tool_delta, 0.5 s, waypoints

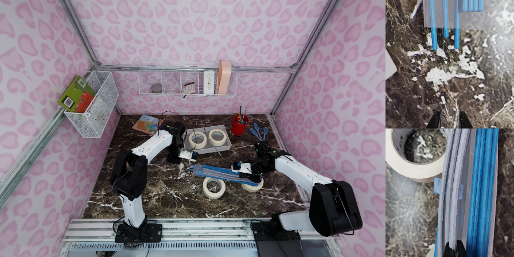R 252 789 340, -49 87 4, 7 -1 100, 2. L -73 772 416, 14 99 -3, -18 0 -98, 18. Camera 871, 0 77 64, 100 0 0

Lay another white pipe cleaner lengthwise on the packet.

R501497497500501501498 L500500500500500500501
